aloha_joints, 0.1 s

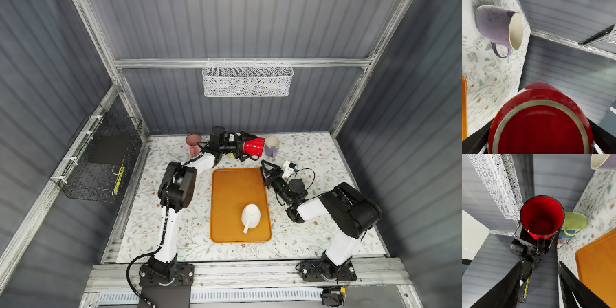R joints 28 102 27 79 -3 85, 380 -86 189, 85 52 8, 10 -2 -99, 50. L joints -23 130 95 21 56 -93, 491 -51 197, 18 -97 -15, 28 -10 95, 86. Camera -124 61 901, 63 -1 -78, -2 -100 -1
[-0.393, 2.273, 1.666, 0.358, 0.975, -1.625, 0.95, 0.497, 1.775, 0.479, 1.381, -0.049, 1.489, 0.55]

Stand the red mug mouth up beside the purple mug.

[-0.392, 2.255, 1.654, 0.390, 0.972, -1.637, 0.50, 0.497, 1.775, 0.479, 1.381, -0.049, 1.489, 0.56]
